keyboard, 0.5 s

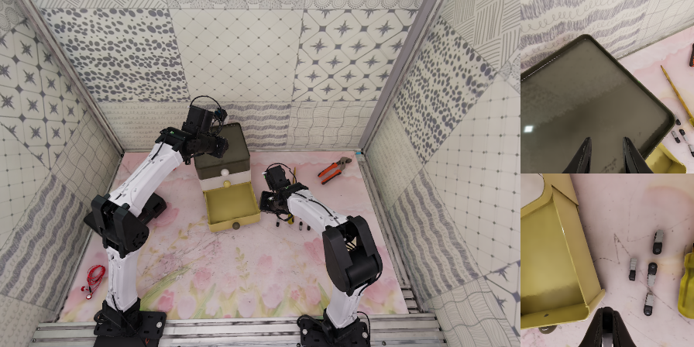R 40 813 471, -22 90 38, 96 26 -5, 11. L -125 644 616, 32 71 63, 89 -1 -45, 31. Camera 908, 1 79 61, 100 -1 0

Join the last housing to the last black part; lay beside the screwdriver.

R> d5 f47 s1 k5 e2 l8 x11
